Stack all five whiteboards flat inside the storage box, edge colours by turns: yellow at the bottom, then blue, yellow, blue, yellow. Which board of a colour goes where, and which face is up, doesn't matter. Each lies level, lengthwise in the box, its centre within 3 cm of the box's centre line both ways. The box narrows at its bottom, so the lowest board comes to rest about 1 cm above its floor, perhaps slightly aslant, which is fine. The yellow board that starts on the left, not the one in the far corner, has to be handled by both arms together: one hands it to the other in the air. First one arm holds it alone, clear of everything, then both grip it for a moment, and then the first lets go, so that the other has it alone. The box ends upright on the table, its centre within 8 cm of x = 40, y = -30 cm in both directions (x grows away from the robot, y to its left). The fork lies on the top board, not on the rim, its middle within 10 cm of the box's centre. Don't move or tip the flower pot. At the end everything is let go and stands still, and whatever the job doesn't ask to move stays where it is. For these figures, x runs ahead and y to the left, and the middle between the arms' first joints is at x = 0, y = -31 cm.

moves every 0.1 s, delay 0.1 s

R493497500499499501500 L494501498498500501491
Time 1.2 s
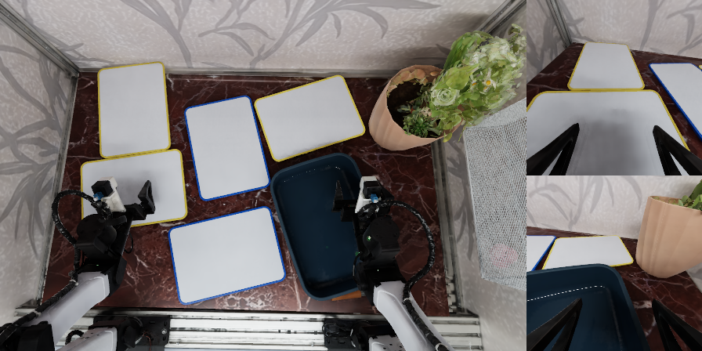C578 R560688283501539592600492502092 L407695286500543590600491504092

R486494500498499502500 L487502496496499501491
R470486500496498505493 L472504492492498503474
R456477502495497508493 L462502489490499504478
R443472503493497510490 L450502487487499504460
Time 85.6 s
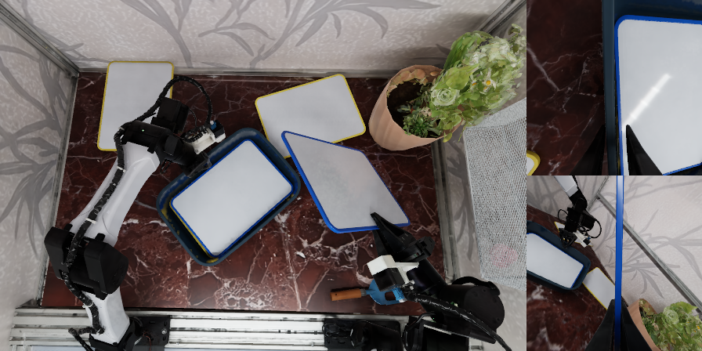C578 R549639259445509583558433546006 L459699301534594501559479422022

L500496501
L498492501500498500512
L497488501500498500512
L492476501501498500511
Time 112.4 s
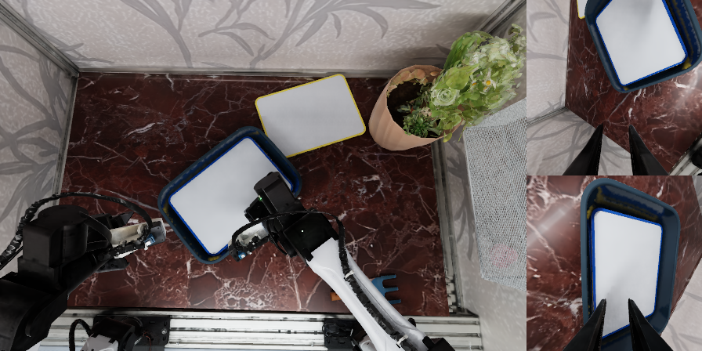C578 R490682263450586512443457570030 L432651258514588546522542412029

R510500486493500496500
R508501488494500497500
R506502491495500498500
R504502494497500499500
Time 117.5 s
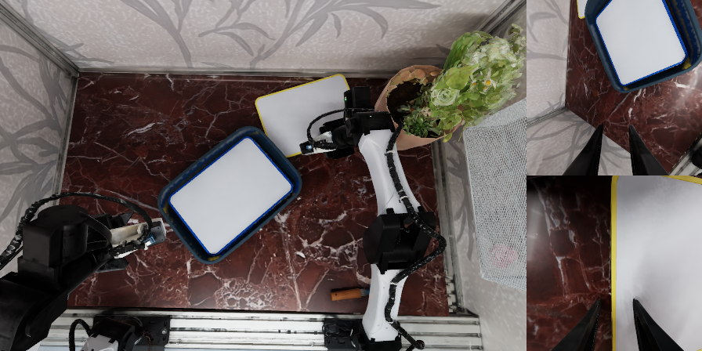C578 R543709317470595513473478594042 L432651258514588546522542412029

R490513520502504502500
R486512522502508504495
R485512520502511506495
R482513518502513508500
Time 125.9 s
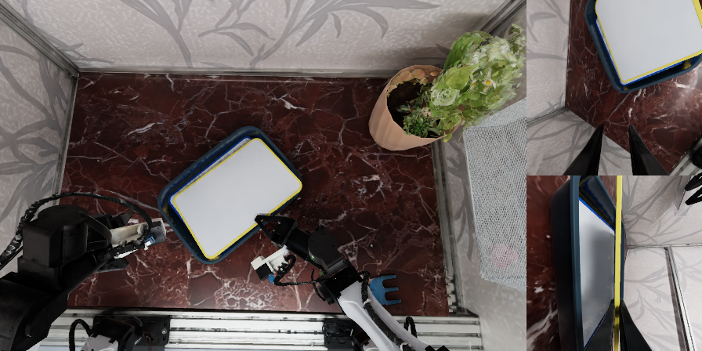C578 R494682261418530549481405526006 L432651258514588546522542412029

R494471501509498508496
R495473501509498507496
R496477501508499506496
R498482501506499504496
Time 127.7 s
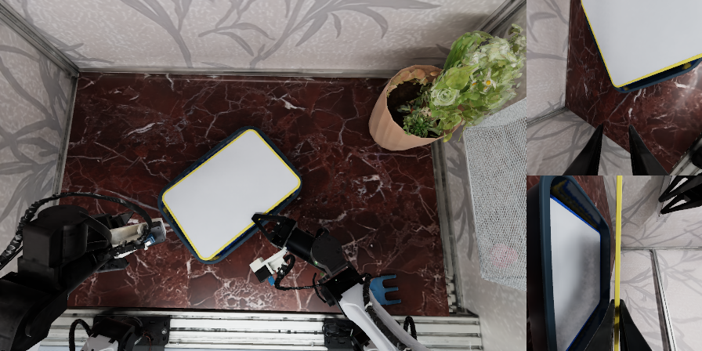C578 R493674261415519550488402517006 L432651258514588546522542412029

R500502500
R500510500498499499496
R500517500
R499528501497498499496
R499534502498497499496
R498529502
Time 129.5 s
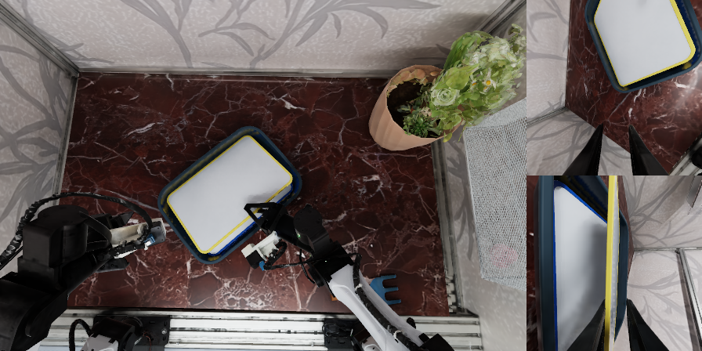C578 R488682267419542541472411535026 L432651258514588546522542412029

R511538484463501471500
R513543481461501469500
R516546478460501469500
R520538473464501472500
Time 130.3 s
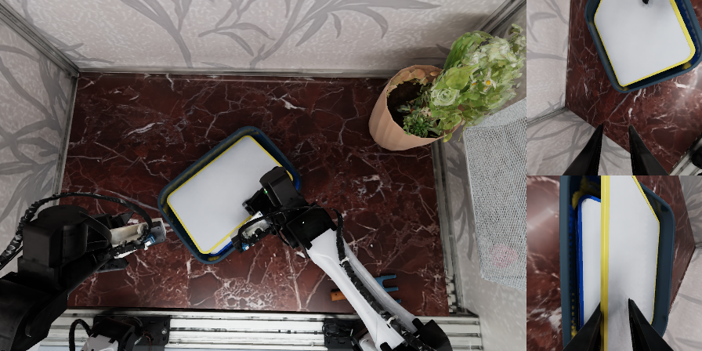C578 R489687268443581514445450567030 L432651258514588546522542412029

R519485472487500492500
R516488476490500494500
R512491480492500496500
R511500482491500496500
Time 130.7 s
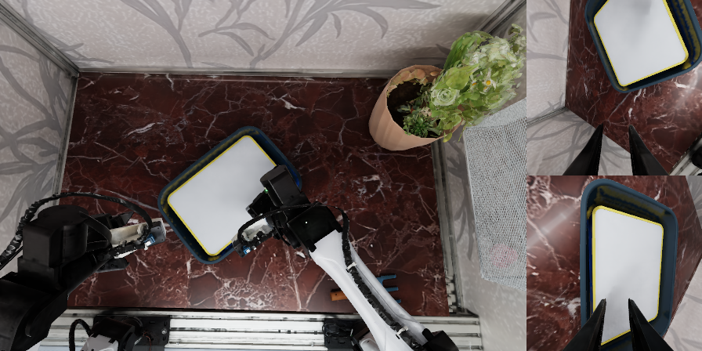C578 R491682265447584510443456570030 L432651258514588546522542412029

R511506483491500495500
R510506484491500496500
R510506485491500496500
R509505486492500496500
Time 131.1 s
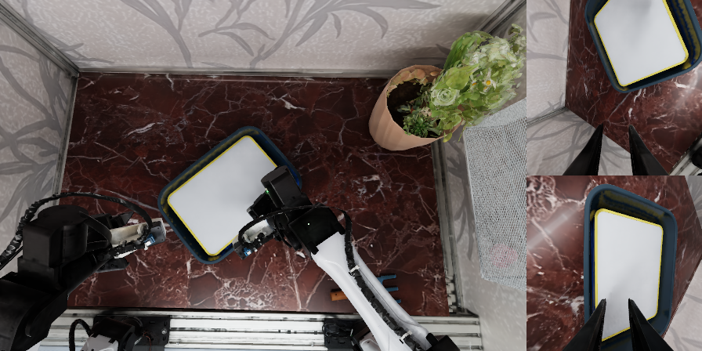C578 R492681263448585508443459571030 L432651258514588546522542412029

R506504489494500497500
R504503492495500498500
R502502495497500499500
R501501497
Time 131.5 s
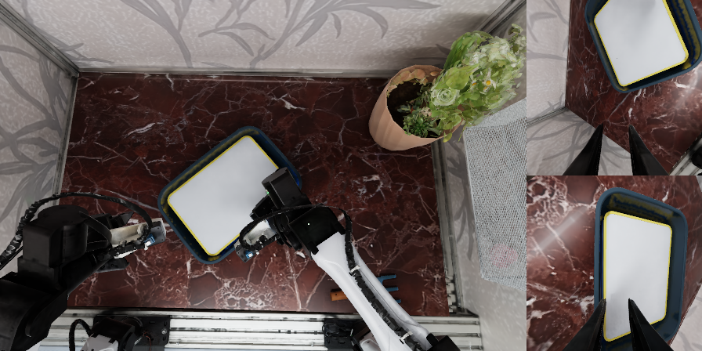C578 R494682260451587504441464573030 L432651258514588546522542412029

hold
hold
hold
hold
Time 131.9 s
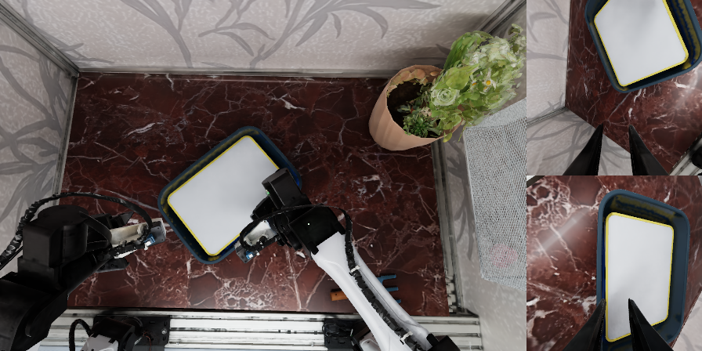C578 R494682260451587503441464573030 L432651258514588546522542412029

R505502496498502498500
R510503491497504496500
R523507480493508490506
R535510469490512485506
R550513458487517478509
R558516451485520473506
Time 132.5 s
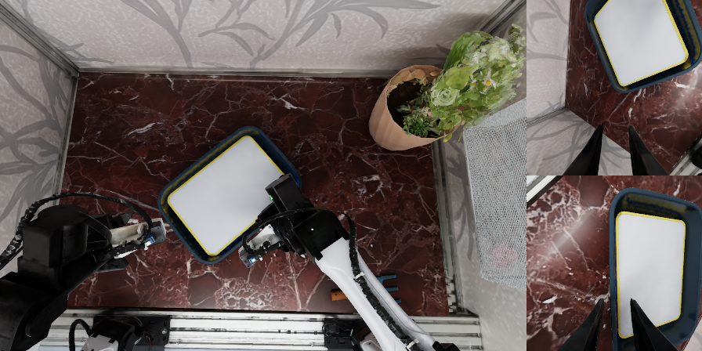C578 R501683253458591499445475580038 L432651258514588546522542412029

R563518446485521470509
R566519445485521467506
R568519445487521466508
R569518445489521465505
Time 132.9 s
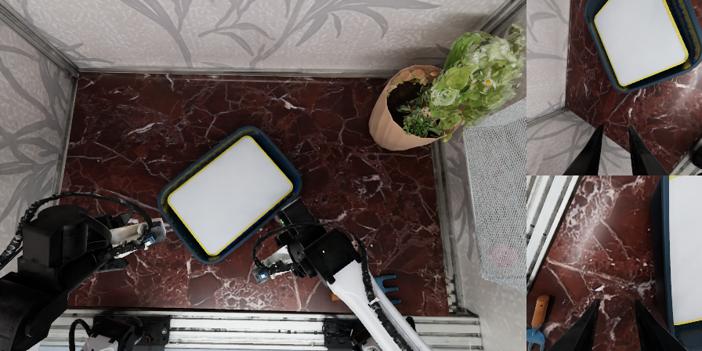C578 R515687240479597493455497589047 L432651258514588546522542412029

R570517444492519464506
R570515445494518463500
R566512450496516465500
R561510456497514467500
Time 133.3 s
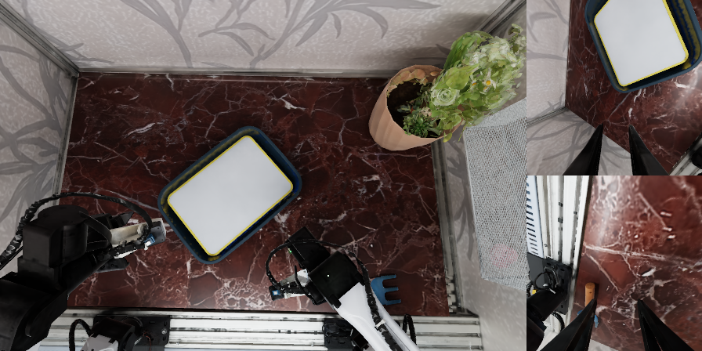C578 R532692223507599484473517595054 L432651258514588546522542412029

R549506467499511473500
R540504475500508478500
R528501485501505484500
R520499491500503489500
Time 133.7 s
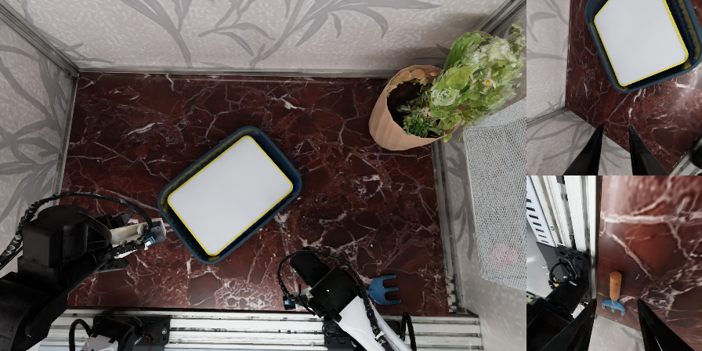C578 R544695213525595481487523596054 L432651258514588546522542412029

R515498494500501491500
R513499495499500493500
R513499494499500493500
R513499494499499493500
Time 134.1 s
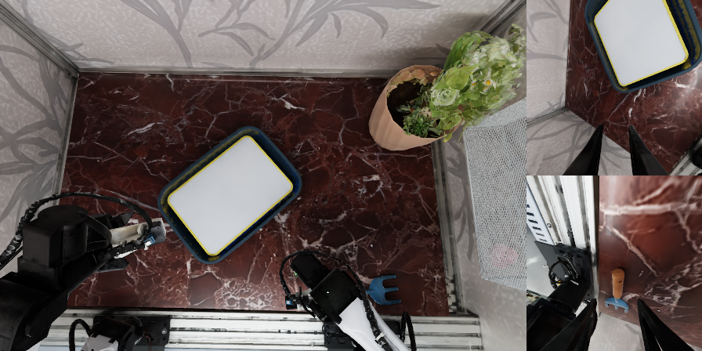C578 R545695212528594481490522597054 L432651258514588546522542412029

R511499495499499494500
R508499496499499496500
R504499498
hold
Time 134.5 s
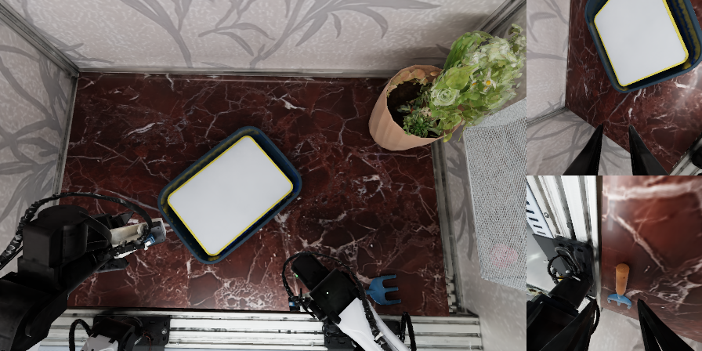C578 R548695211533592480491524597054 L432651258514588546522542412029

hold
hold
hold
R499507500
R500514499
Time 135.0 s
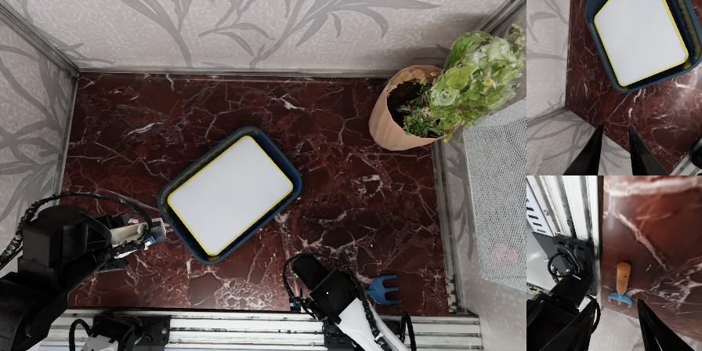C578 R548695211534592480491524597054 L432651258514588546522542412029

R500522500
R498526502
R496526505502500502500
R495521506503501503500
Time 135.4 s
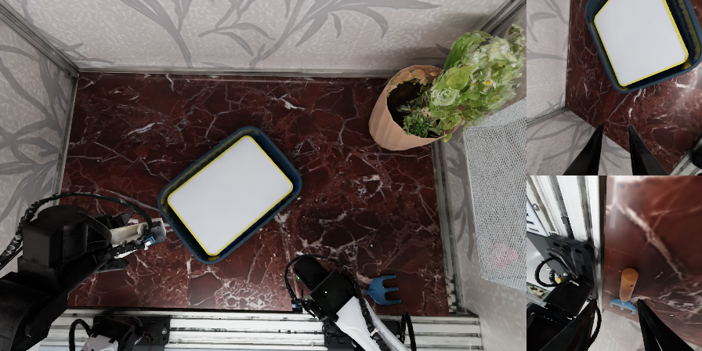C578 R550700209535591478491526596054 L432651258514588546522542412029

R495519507503501503500
R495518507503500503500
R496518506
R496518505
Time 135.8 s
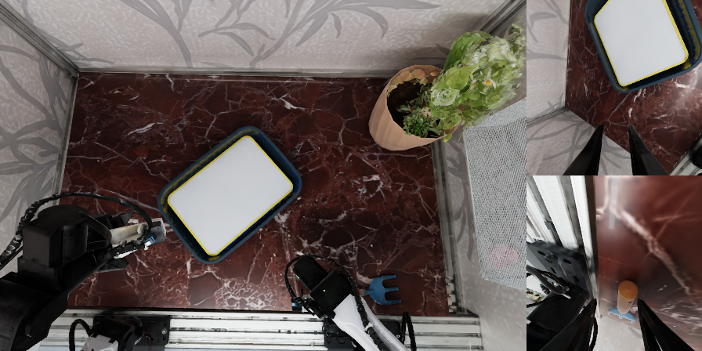C578 R551705208535591479491525596054 L432651258514588546522542412029

R496517506
R496517506
R497514506
R497512506
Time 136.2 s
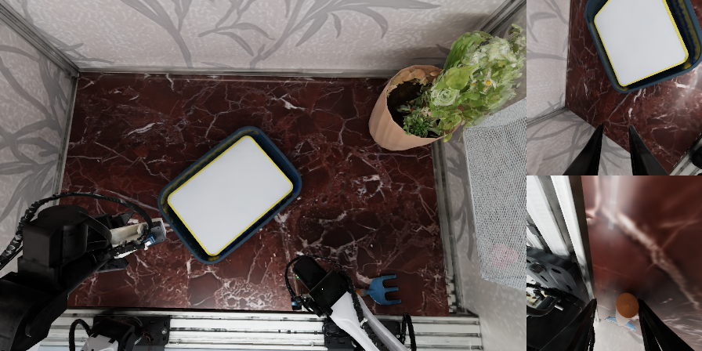C578 R551708208535591479491525596054 L432651258514588546522542412029

R496510506
R495508506
R494506507
R500500500500500500500
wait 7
R500499502500500500489
R499498504500500500489
R499499507500500500477
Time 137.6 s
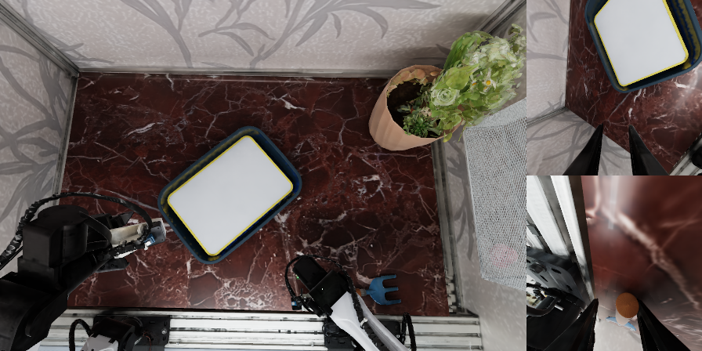C578 R551708208535591479491525596044 L432651258514588546522542412029

R498500509500500500483
R498501509500499500465
R497501508500499501473
R496501507500499501480
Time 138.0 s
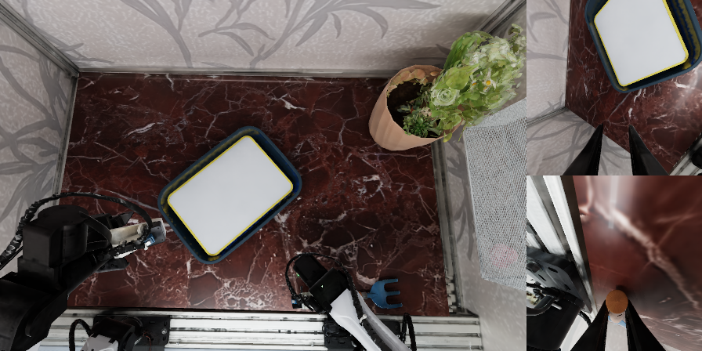C578 R551708209535591478492526596021 L432651258514588546522542412029

R496501507500499502481
R495496508501499502481
R494492510
R492481516
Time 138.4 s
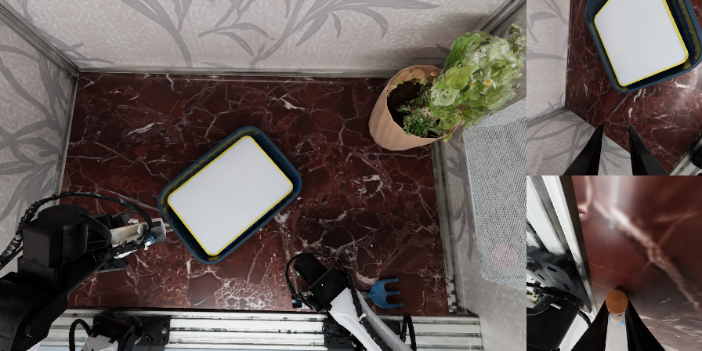C578 R551708209535591478492526596021 L432651258514588546522542412029

R492470519
R489458528501502501490
R489451532500504500490
R482450538500512501490
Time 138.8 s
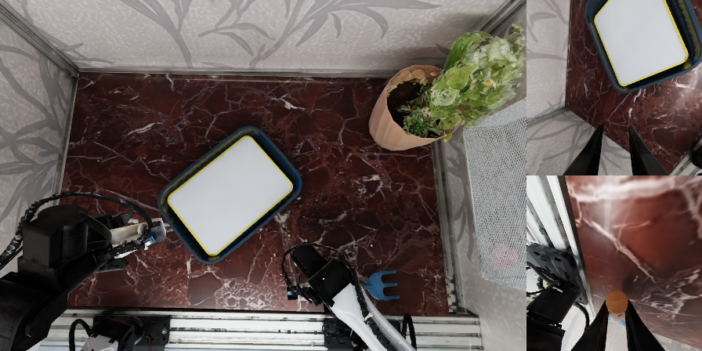C578 R546699217531593482493521597021 L432651258514588546522542412029

R478453540499518502490
R468460540500531505490
R460465540501543508490
R454472537500554510490
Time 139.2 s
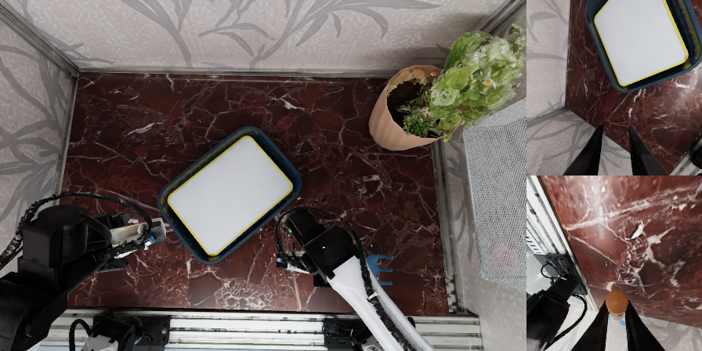C578 R538685234523596482511516598021 L432651258514588546522542412029

R450478535498561512490
R451484533495565512490
R451487533492568513490
R451489534490570512490
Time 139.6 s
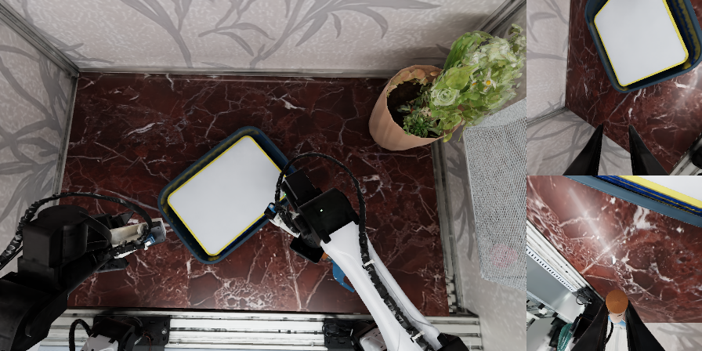C578 R523677247497597477566519573021 L432651258514588546522542412029

R450490536490570512490
R448492538489571511490
R447493542490571510490
R447495547490572508490
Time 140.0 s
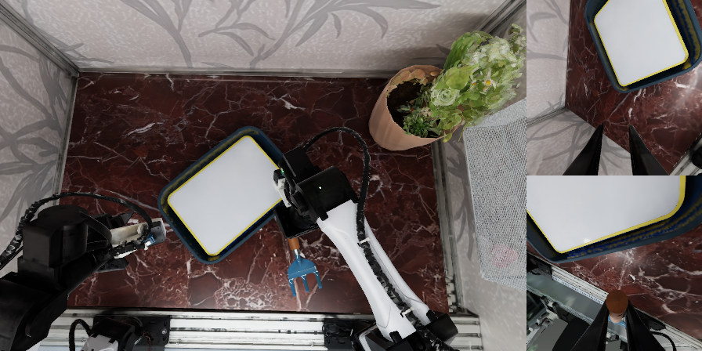C578 R512675254478595477593527523021 L432651258514588546522542412029

R446497550490572507490
R446500552491572506490
R444502552491572505490
R447505551493568505490
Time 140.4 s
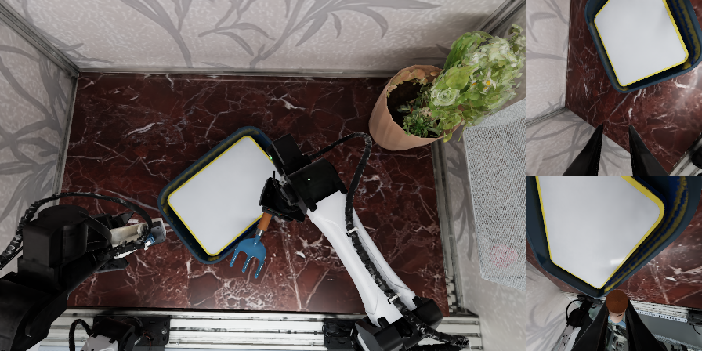C578 R498676266464593489582525448021 L432651258514588546522542412029

R451508552495564504490
R462509546498552503490
R470507541501542503490
R480502532503527503490
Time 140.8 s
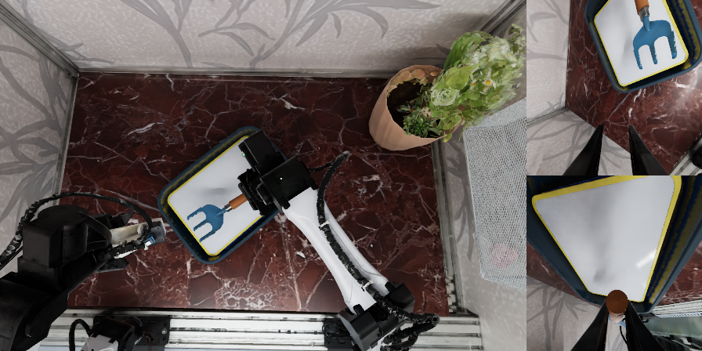C578 R487680274464593500549519415021 L432651258514588546522542412029

R486498525505517504490
R489496521506509504490
R490496518506505504490
R490496515506502504490
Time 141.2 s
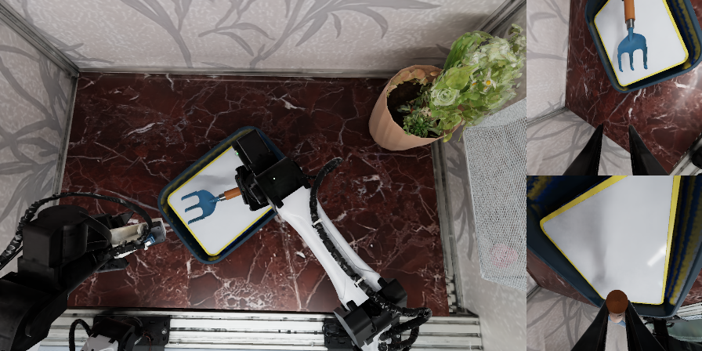C578 R485681277465594505533518407021 L432651258514588546522542412029

R490496514506501504490
R491497513505500503490
R493498510504500502490
R495499506
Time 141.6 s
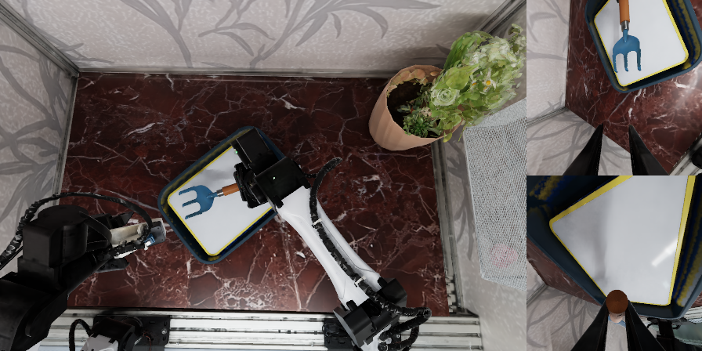C578 R484680280463592509531522407021 L432651258514588546522542412029

R498500502
hold
hold
hold
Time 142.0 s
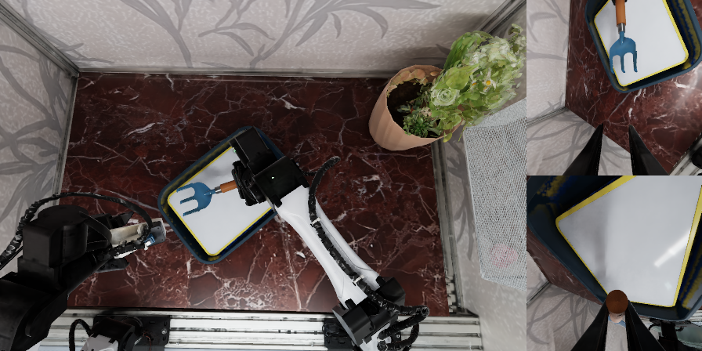C578 R483680281462592511531524408021 L432651258514588546522542412029

hold
R501509499
R501518499
R501530498
R502534497
R500529499
R499519502
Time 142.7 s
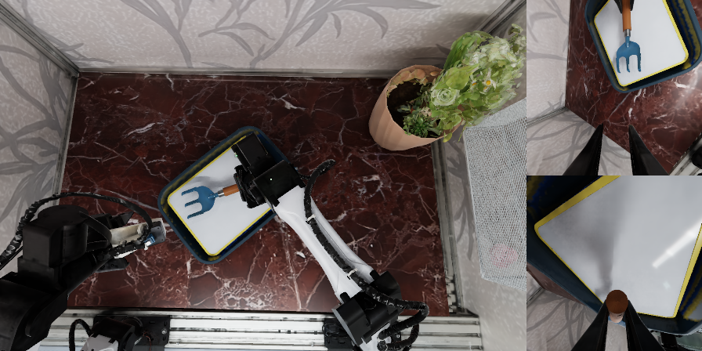C578 R484689280464593509531521407021 L432651258514588546522542412029

R498515503
R499514502
R500514500
R501513499
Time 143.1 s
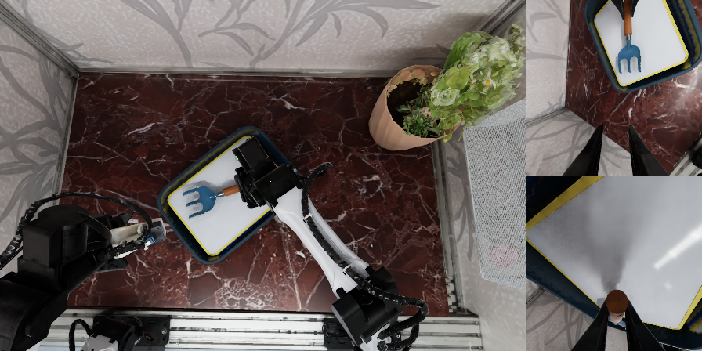C578 R483693281462592511531523408021 L432651258514588546522542412029

R501513499
R501513498
R501514498
R502514497
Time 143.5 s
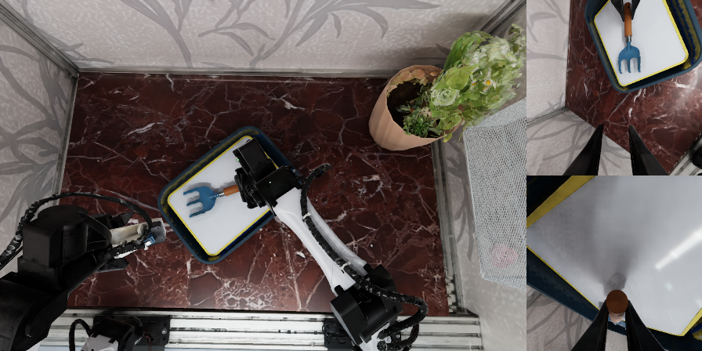C578 R483695281462592511531524408021 L432651258514588546522542412029

R502512497498500499526
R502509497498500499526
R502507497499500499522
R502506497
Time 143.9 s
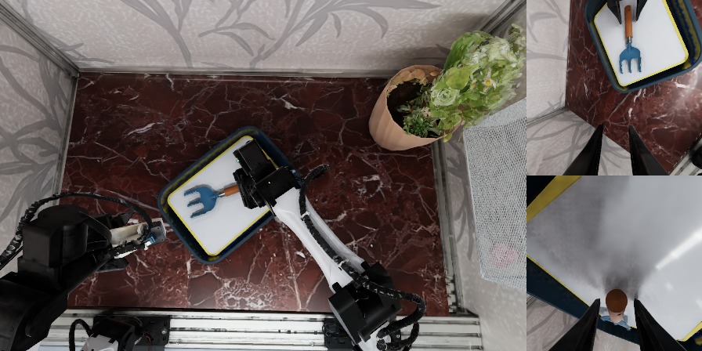C578 R483697281462592511531524408045 L432651258514588546522542412029

R502506496
R503505496
R503504496
R503504496
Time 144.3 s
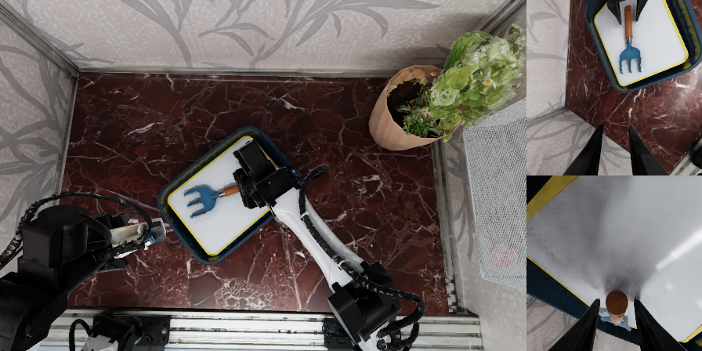C578 R483698281462592512531525408045 L432651258514588546522542412029

R503504496
R503504496
R503504496
R503504496
R503504496
R503504496
R503499497
R503495497
R503483497498500499506
R503471498498500499507
R510457495500500501515
R516450492502500502512
R533446482504500504523
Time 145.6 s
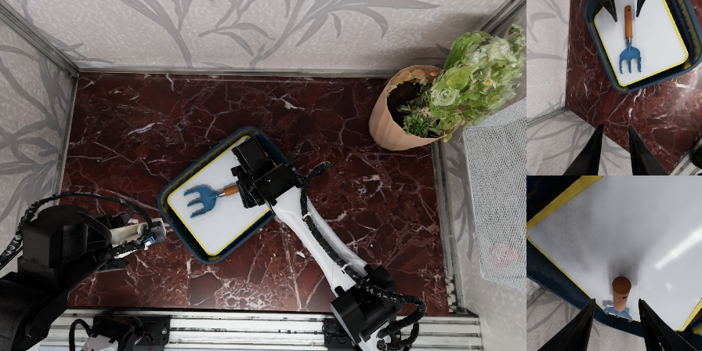C578 R483692280462592511531523408063 L432651258514588546522542412029

R545438477508500506517
R560439478509500507520
R564443483509499507511
R563456488507498506508
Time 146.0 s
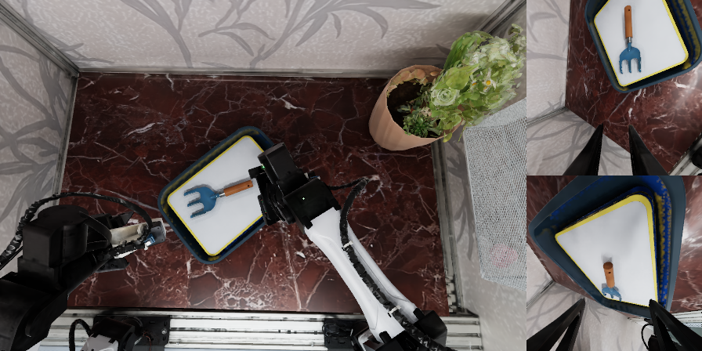C578 R497677274459590517528530409087 L432651258514588546522542412029

R561468490504496503500
R548479490502495502500
R535483490501494501500
R518488489501494502500
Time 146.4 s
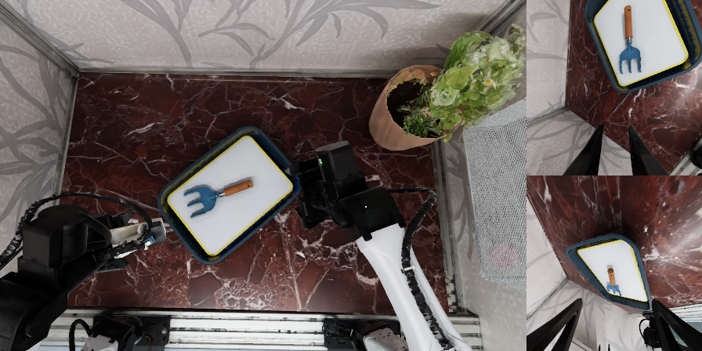C578 R516669274457588522524535409092 L432651258514588546522542412029

R508488490501495502500
R502488491501496502500
R501488493502497502500
R501487494502497502500
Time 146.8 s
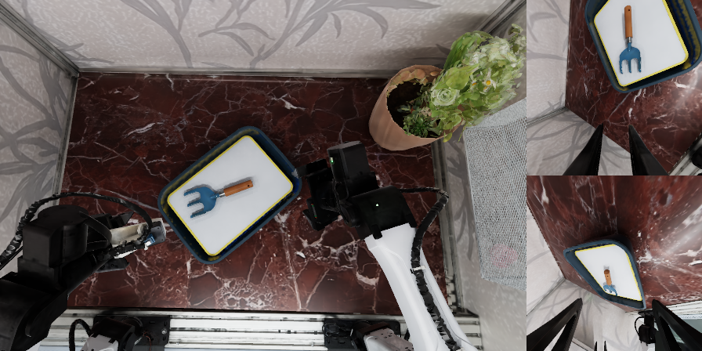C578 R519669273456588519527533410092 L432651258514588546522542412029

R501487495503498502500
R501488496502498502500
R502492498
R502497500
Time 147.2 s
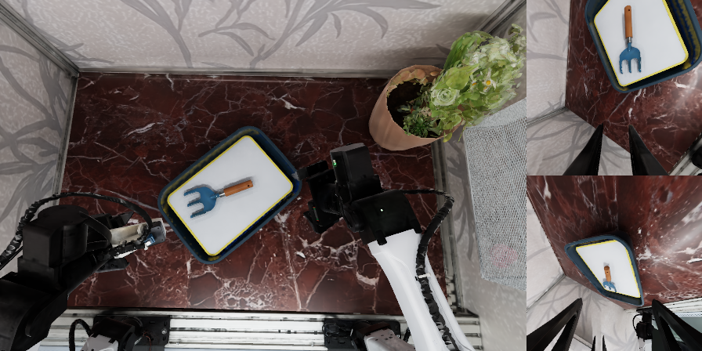C578 R519666271454587520529535411092 L432651258514588546522542412029

R501499502
R499499502
R499499502
R499499503
R499499502
hold
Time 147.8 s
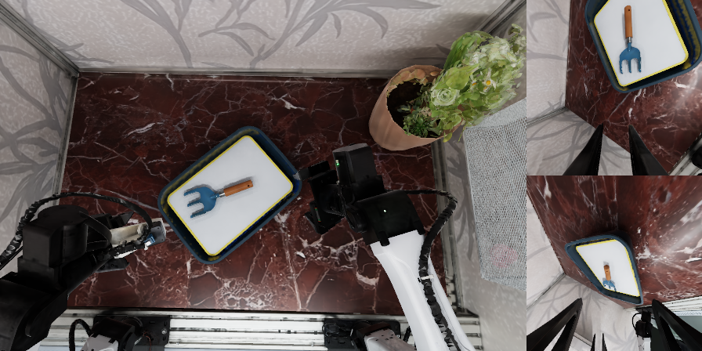C578 R519666271454587519529535411092 L432651258514588546522542412029

hold
hold
hold
hold
